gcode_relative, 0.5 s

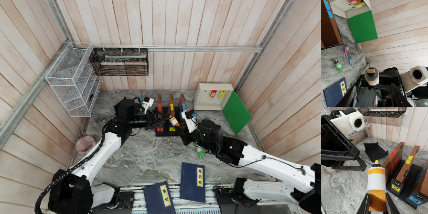R 253 -15 277, 69 61 -39, 60 -78 -15, 23. L 283 50 298, 20 -96 -20, -21 -24 95, 50. Camera -106 90 878, 62 -3 -78, -4 -100 1

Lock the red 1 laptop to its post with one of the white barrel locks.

T1 G91 G1 X-0.3 Y19.0 Z-39.0 A-4.0 B3.2 C-10.5 S0.0
T2 G91 G1 X-2.6 Y23.5 Z-17.3 A8.4 B-5.7 C-0.1 S27.7
